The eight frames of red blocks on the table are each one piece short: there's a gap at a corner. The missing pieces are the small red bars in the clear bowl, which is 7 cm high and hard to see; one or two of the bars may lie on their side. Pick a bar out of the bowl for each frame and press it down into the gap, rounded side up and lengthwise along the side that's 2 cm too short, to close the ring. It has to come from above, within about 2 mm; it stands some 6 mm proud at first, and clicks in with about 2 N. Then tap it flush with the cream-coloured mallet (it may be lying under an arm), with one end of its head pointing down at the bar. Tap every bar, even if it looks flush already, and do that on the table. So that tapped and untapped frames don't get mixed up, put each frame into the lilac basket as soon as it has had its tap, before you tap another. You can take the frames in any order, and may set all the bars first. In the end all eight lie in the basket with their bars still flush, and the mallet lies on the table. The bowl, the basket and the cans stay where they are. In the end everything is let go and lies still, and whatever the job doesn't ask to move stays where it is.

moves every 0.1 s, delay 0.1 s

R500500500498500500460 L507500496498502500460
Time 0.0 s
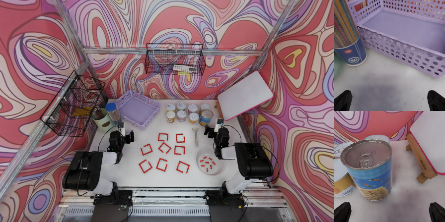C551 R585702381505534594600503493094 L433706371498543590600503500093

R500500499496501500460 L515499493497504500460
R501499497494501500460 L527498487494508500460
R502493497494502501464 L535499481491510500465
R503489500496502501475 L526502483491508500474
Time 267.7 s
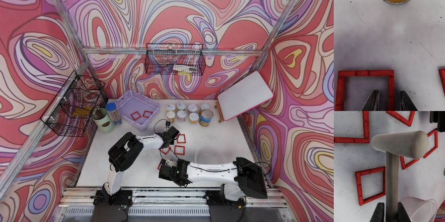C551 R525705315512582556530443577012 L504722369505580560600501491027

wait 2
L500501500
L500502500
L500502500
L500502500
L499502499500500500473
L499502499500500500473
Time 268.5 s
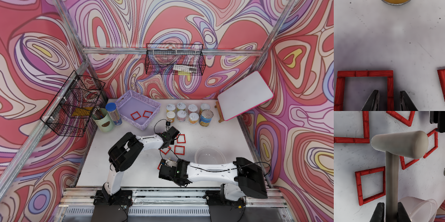C551 R525705315512582556530443577012 L505722369505580560600501491018

L499502499500500500490
L500501500500500500494
L500501500500500500494
L500501500500500500494
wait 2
L501491500
L501482500
L500467501
L499453504
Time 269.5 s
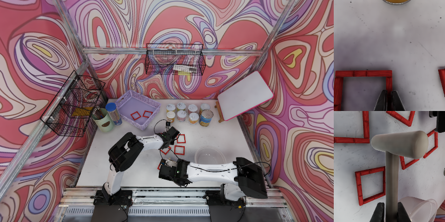C551 R525705315512582556530443577012 L504723369504580560600501491007

L499447506
L495440511
L490440515
L484442517
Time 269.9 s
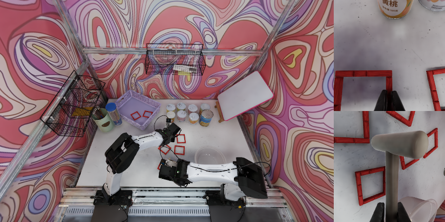C551 R525705315512582556530443577012 L504713370504580560600502491007

L486452514
L484456515
L482458518499503499494
L478455524500503499494
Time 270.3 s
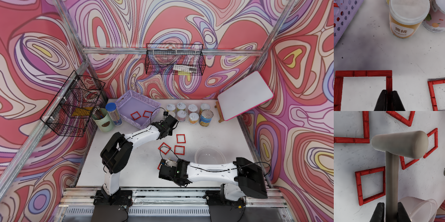C551 R525705315512582556530443577012 L500703376503580560600502493007

L482458520501503498494
L481463520502503498494
L480468521501504499494
L476465528502503498494
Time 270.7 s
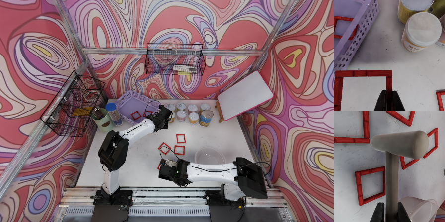C551 R525705315512582556530443577012 L493697383502580559600502494007

L481467525503503498494
L480476525503503498494
L480485525502504499494
L477487530502503499494
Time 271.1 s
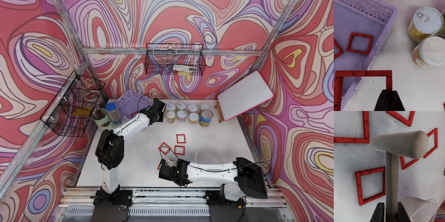C551 R525705315512582556530443577012 L485690392502579562600501495007

L481487528503502499494
L481488529503503499494
L482489530504503498494
L480489536505503498494
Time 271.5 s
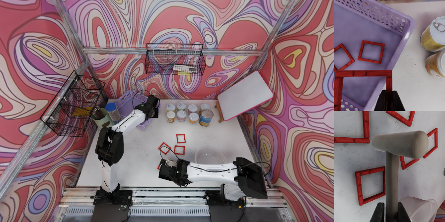C551 R525705315512582556530443577012 L477691400501579562600502496007

L482489531505503498494
R499502500 L482490532505503498494
R499504500 L483491533506503498494
R500506500 L480492539507503498494
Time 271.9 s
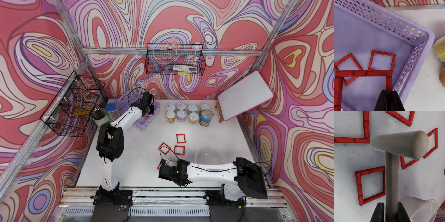C551 R525705315512582556530443577012 L469692408500578562600502497007

R501506500 L483491532506503498494
R500508500 L482494532506503498494
R499509500 L483494533507503498494
R499511500 L480496538508503498494
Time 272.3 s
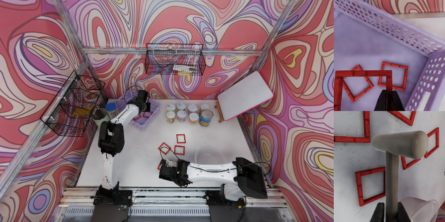C551 R525706314512582556530443577012 L461696417499577564600502499007

R500511500 L483495532507502498494
R500511500 L482498531507502498494
R500512500 L483499532507503498494
R500513500 L481502537508503498494
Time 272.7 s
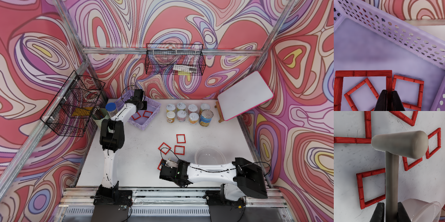C551 R525707314511582556530443576012 L454701425498576565600502500007

R500512500 L484499531508502498494
R500512500 L484504528507502498494
R500512500 L486505528506503498494
R500513500 L487505531506504498494
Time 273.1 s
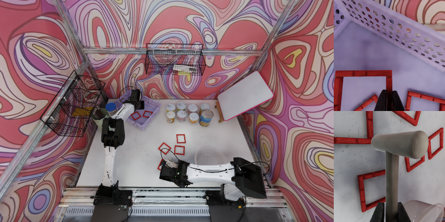C551 R525709315511582557530443576012 L448708432498575566600501502007

R500511500 L490501525506504499494
R500510500 L492501518505503499494
R500509500 L496499515505503499494
R501510500 L498498516506503499494
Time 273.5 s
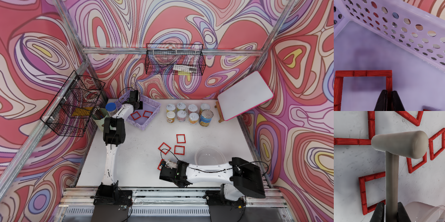C551 R525710315511582557531443576012 L444714437498575567600501501007

R502510499 L497498516506503499494
R502510499 L496496514505503499494
R501509500 L496494513506503498494
R501508500 L497491513506503498494
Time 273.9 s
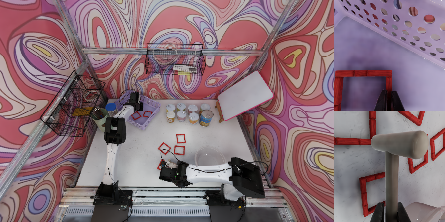C551 R525711315511582557530443576012 L443719438499575567600501501007

R501508500 L498492512506503498494
R502508499 L499496510505503499494
R502509499 L499498509504503499494
R502507500 L499497507503502499494
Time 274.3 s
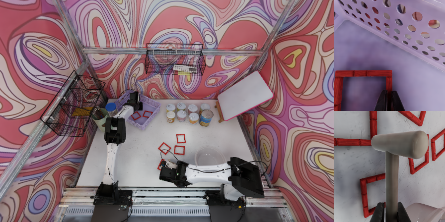C551 R525712315511582556530443576012 L443720440499573568600501500007

R500504500 L499495507503502499494
L498493506503502499494
L499491507503502499494
L499491507503502499494
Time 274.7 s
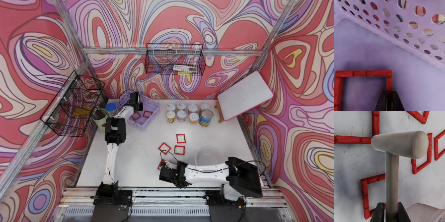C551 R526713314512582556529443577012 L443721440499573568600501500007

L499491507503502499494
L499491506503502499494
L499491505503502499494
L500493504
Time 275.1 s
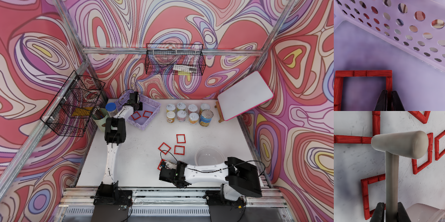C551 R526713314512582556529443577012 L443720441500572569600500499007

L501494503
L501495502
L501498501
hold
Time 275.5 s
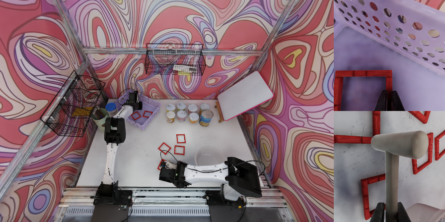C551 R526713314512582556529443577012 L443719442502571570600500498007

hold
R498500501 L500500499500499500517
R497501502 L500499499500499500517
R497502501 L500494499500499500513
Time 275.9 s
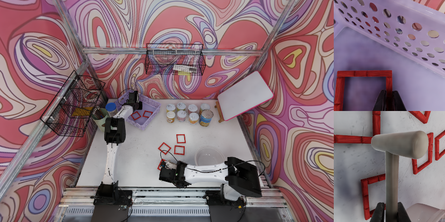C551 R526714314513582556529443577012 L443719442502571570600500498015

R497501501 L500489499
R497500501 L500482498
R498500501 L501475497
R498500501 L502469492
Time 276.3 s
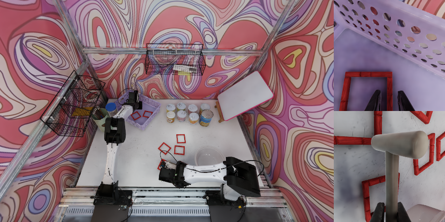C551 R525714315513582556529443577012 L443718442502571570600500498022

L503462488
R499501501 L507453480
L509446472
L508455473
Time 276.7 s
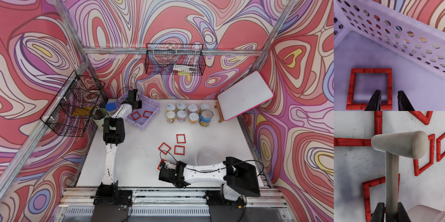C551 R525714315512582556529443577012 L443712439502572570600500498022

R500501500 L512462469501500500506
R500501500 L513472464500499500506
L512479464
R500502500 L512475464501499500500
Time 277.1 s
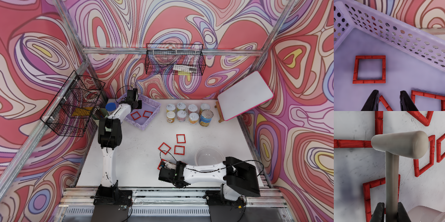C551 R525714315512582556529443577012 L446704429503573569600500496027

L513470464503500500500
L510472466
R501501499 L512472465503502500500
R501501499 L512475463503503500500
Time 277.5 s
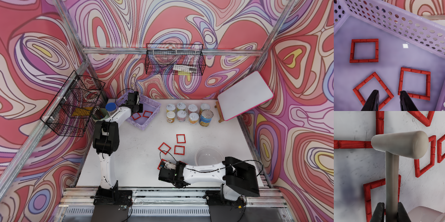C551 R524715315512582556529443577012 L450700418504574568600500494027

R501502500 L511481464501503500500
R501502500 L513483462501505500500
R502502500 L514484461501507500500
R502502499 L513487461500507500500
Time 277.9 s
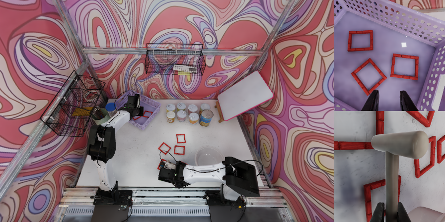C551 R524715315512582556529443577012 L453696407506574567600500491027

R502503499 L514487461500508500500
R502503499 L516488459500509500500
R502502500 L515492460500508500500
R501501500 L516493458499509500500
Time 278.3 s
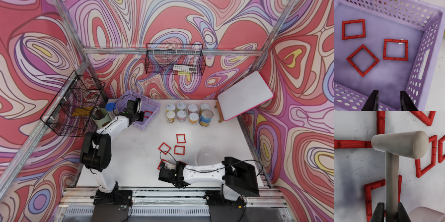C551 R525715315512582556529443577012 L456694396511575566599500484027

R500501500 L516494457499509500500
L514495460499508500500
L514497458499508500500
R500501500 L514500456498509500500
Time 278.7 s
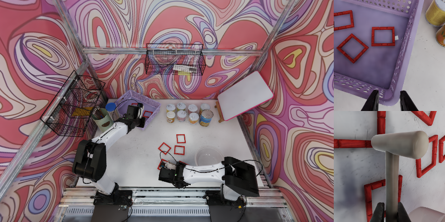C551 R525716315512582556529443577012 L461693384516575564597500476027

R500501500 L512502458498508501500
R500502500 L513503456498509501500
L513504454497509501500
L512506457497508501500
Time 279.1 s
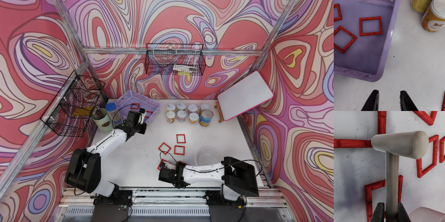C551 R525716315512582556529443577012 L465694373521576562595500468027

L512507456497509501500
R500501500 L511510454496509501500
L510511456496508502500
L510513456496509502500
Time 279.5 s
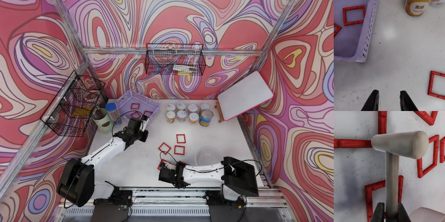C551 R525716315512582556529443577012 L469695361526576559592500460027

R500501500 L510515455496510502500
L507517458495509502500
R503506498498500498490 L508519458496507502500
R506511496497499496490 L508521458497505502500
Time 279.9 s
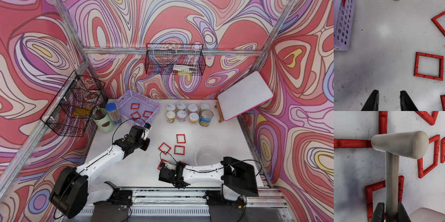C551 R525717315512582556529443577012 L473699349531578554587500451027

R506511495496499496490 L506520464498503502500
R505508495497499497490 L503518471
R506508495496499496490 L501516479
R500500500500500500490 L500500500500500500500
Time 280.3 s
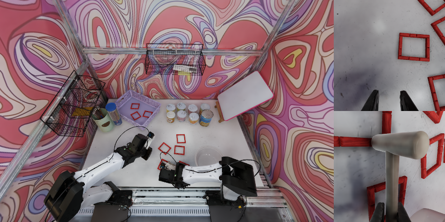C551 R525718314513582556529443577012 L477705338533580550583500445027

L500500500
L499496503
L500501496
L498502496
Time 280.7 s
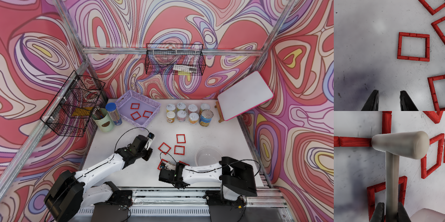C551 R525718314513582556529443577012 L478705338533580550584500445027

L498502496
R500495500 L498502496
R500490499 L498502496
R500480500 L498502496
R500470500 L498502496
R503457504 L502504492500499501500
R505449507 L507506489
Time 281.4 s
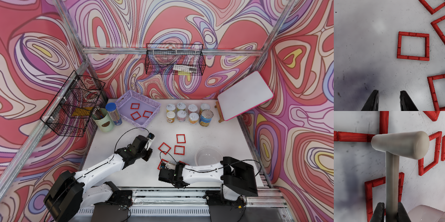C551 R526715314514582555527443578012 L478706337533580550583500445027

R508450509 L509507488499497501500
R517456515 L511509487500494500500
R524461519 L514512484500491500500
R526465521501499499490 L515515482500490500500
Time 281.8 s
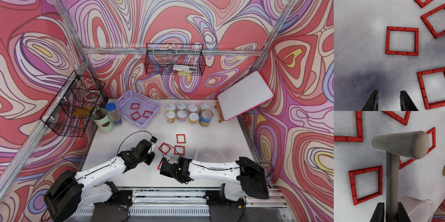C551 R528702318513582555529444577012 L482708332534580549582500443027

R524467521 L517517482500487500500
R520471520502497500490 L516517484501486500500
R515476517502497500490 L513515488502486500500
R511479514502497500490 L509515492502486499500
